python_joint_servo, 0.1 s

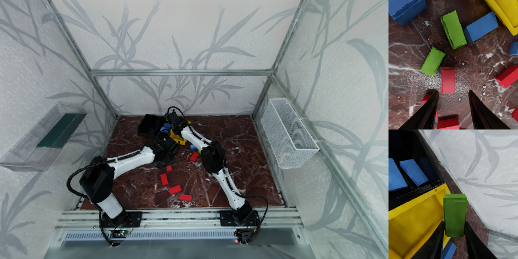R joints 38 144 131 -32 33 -31, 561 12 127, 80 -6 -59, 46 -56 68, 31. L joints -41 99 69 -46 -9 -63, 286 84 72, 27 -4 -96, 36 -92 14, 53. Camera -119 -69 881, 63 -1 -77, -1 -100 0
right.servo_j([0.667, 2.512, 2.291, -0.558, 0.575, -0.533])
right.gripper.move(0.031)
left.servo_j([-0.717, 1.721, 1.200, -0.803, -0.152, -1.101])
left.gripper.move(0.053)

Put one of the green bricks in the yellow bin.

right.servo_j([0.667, 2.502, 2.276, -0.549, 0.574, -0.525])
right.gripper.move(0.007)
